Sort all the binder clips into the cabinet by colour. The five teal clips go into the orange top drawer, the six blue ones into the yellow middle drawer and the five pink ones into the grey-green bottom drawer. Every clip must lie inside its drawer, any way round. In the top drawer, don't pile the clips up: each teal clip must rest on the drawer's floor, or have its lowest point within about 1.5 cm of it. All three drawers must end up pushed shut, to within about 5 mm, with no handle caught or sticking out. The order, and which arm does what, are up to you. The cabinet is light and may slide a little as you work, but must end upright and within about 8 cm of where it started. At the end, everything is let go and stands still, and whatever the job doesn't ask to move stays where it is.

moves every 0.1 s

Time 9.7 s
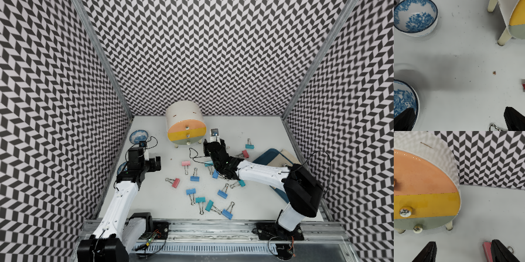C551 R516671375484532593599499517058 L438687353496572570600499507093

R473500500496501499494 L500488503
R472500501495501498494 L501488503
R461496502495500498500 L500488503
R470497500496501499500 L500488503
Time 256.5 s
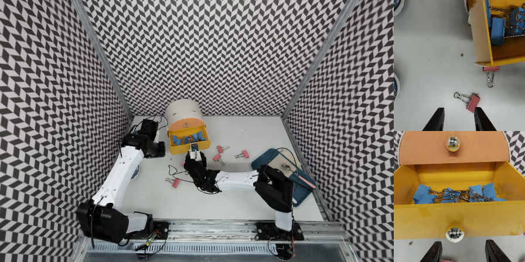C551 R494682363481529594598500520046 L455670354506591540599491506031

R491510502 L490503502503510506500
R492510502 L490504500502509506500
R492510502 L490503499502509505500
R492510501 L490502500503509505500
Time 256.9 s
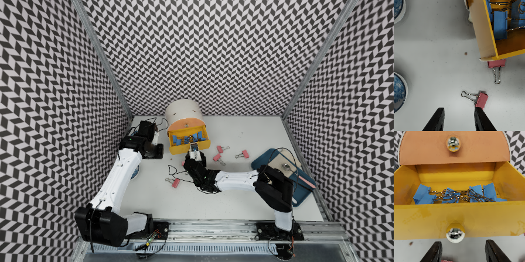C551 R494682363481529594598500520046 L453671353505591541600495498031

R492510502 L490503500502509505500
R492510502 L493503501502507504500
R492510502 L496502504502505502500
R492510502 L497503505501503501500
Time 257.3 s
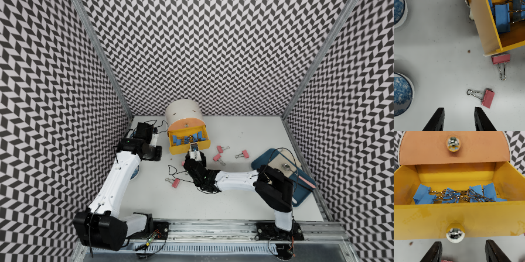C551 R494682363481529594598500520046 L451671351504591542600499492031

R492510502 L497503506
R494509501 L498502506
R496506500 L498502506
R497501500 L499502506
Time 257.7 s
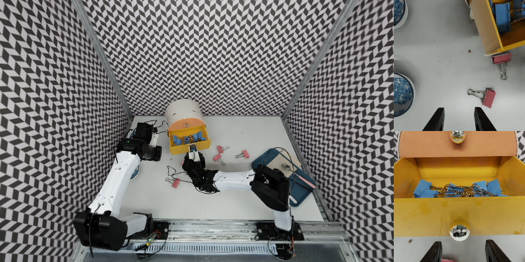C551 R493685363481531593598498520046 L450671351504591542600500491031

R498499500 L499502506
R498499500 L499502506
R498499500 L499502506
R498499500 L499502506
R498499500 L499502505
R498499500 L499503504
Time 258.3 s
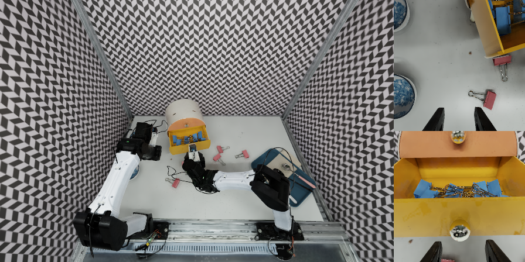C551 R493685363481531593598499521046 L450671352504590543600500491031

L500504503
L500504502
L500504501
L500504501
L500504501
L500504501
L500504501
L500504501
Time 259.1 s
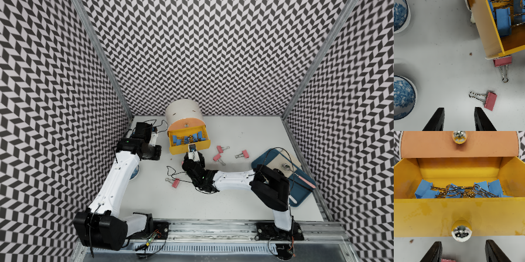C551 R492685363480531593598499521046 L450671352504590543600500491031

L500504501
L501503500
L501502500
hold
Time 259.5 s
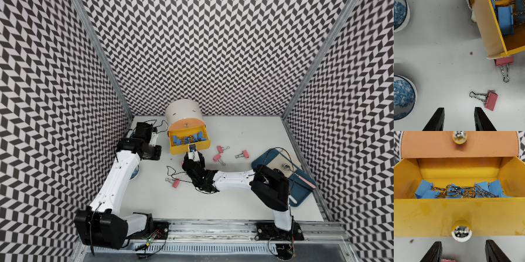C551 R492685363480531593598499521046 L450672352504590543600500491031

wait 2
R496500510
R491500520
R490501531
R493503538
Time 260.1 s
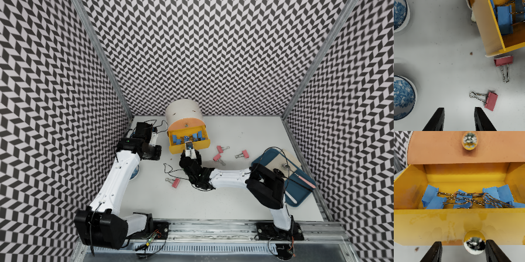C551 R488684368479529593598500522046 L450671352504590543600500491031

R497503543
R497504543
R496505540
R496506536498499497500
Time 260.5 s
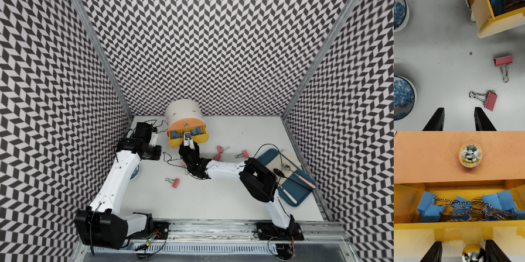C551 R485683382480528594598501521046 L450672352504590543600500491031

R497506536498499497500
R497506535498499497500
R498507531498499497500
R498507526498499497500
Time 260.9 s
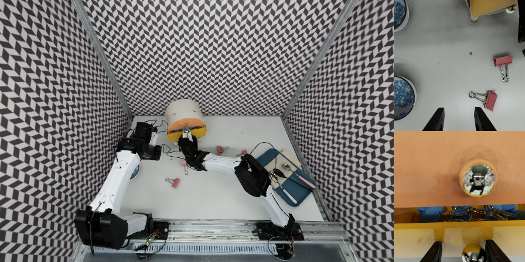C551 R483683392480528594598501521046 L450672352504590543600500491031

R500507519498499497500
R501507516498499497500
R502507512498499497500
R502507510498499498500
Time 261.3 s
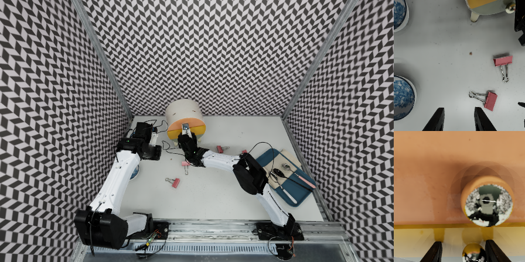C551 R482684396480528594598500521046 L450672352504590543600500491031

R505507495498500498500
R508507482
R512512472
R514510466
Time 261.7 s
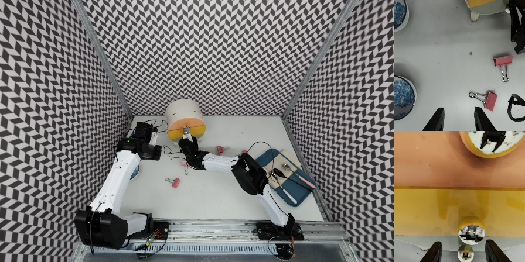C551 R484693391480534592597495523046 L450672352504590543600500491031

R510503474502501503500
R508498487504502507500
R510499498504504508500
R511501502504504507500
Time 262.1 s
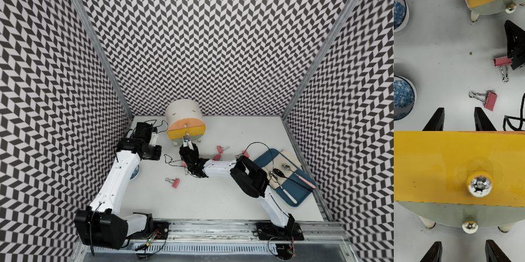C551 R484697385478533592597496525046 L450672352504590543600500491031

R510504505503504505500
R510509507502504503500
R510514509501504502500
R510518508499504500500
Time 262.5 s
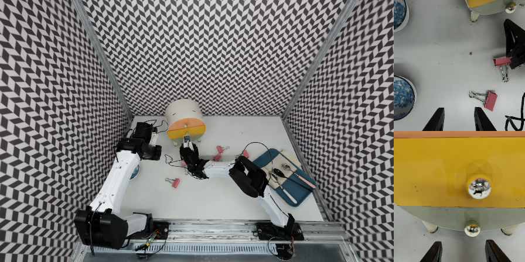C551 R484698386476530592597499525046 L450672352504590543600500491031

R509518507499503500500
R509514509499503500500
R509511510500503501500
R508510510500503501500
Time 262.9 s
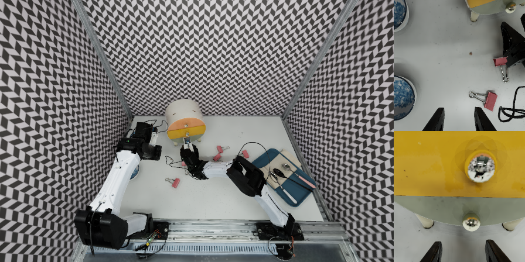C551 R484702387477531592597498524046 L450672352504590543600500491031

R507507509500503501500
R506503507
R505500506
R506499506
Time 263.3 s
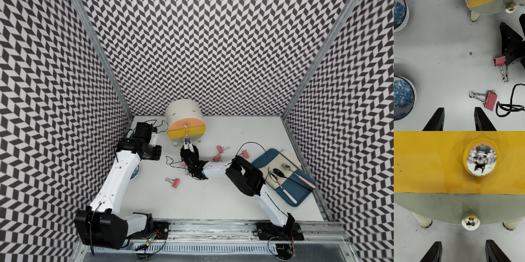C551 R484704387478531592597498524046 L450672352504590543600500491031

R506500506
R506501506
R506501506
R507501506
R507502506
R507502505
R507502505
R507502505
R507502505
R507502505
R506502505
R505502504
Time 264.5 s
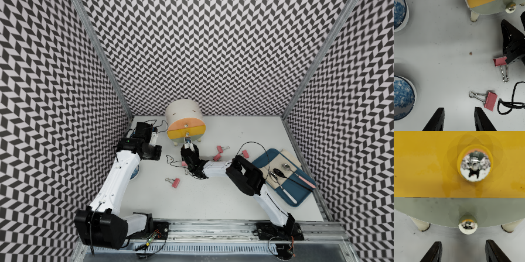C551 R485703388478531593597498523047 L450672352504590543600500491031

R503502502
R502502500
R501502500
R501502500
R501502500
hold
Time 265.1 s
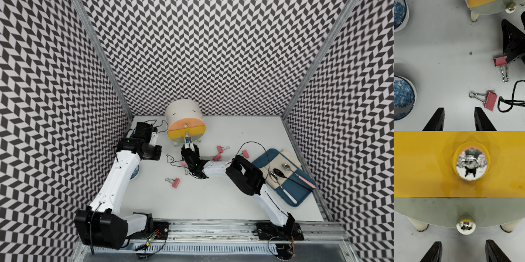C551 R486704389479531593597499523047 L450672352504590543600500491031

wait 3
R499500508
R497501516
R496502521
R497504522
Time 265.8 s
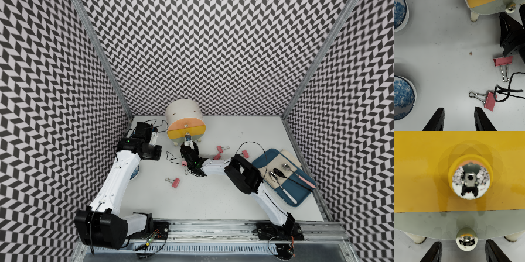C551 R485703394480529594598501520047 L450672352504590543600500491031

R498506515498499498500
R496506509498498497500
R496505502498497497463
R495505500498497497463
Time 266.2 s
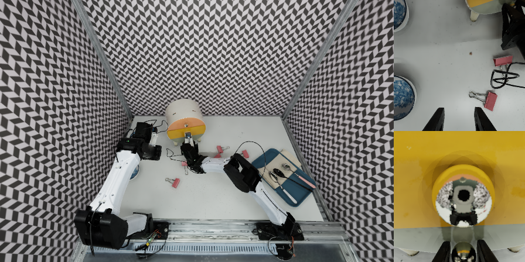C551 R485704397482529594598501519026 L450672352504590543600500491031

R497504500498497497480
R497504499498497497487
R497504499498497497487
R497504499498497497487
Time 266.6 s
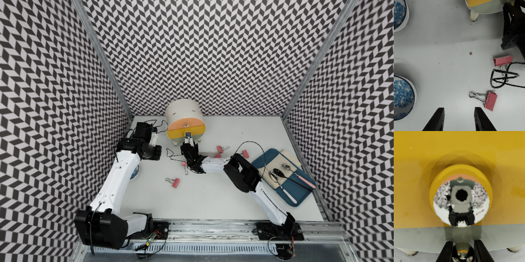C551 R485704397482529594598501519023 L450672352504590543600500491031

R497504499498497497490
R497504499498497497490
R497504499498497497490
R497504499498497498490
R500504485498497497490
R504504470499497498490
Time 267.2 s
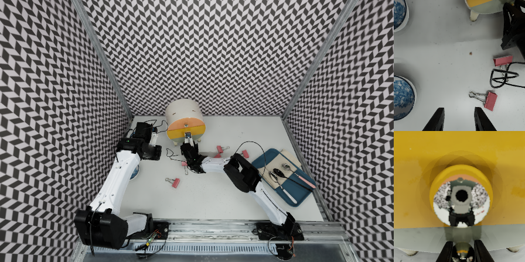C551 R485704397481529594598501519023 L450672352504590543600500491031

R505504469499498498490
R508504460498499497490
R508504456498499497490
R508504460498499497490
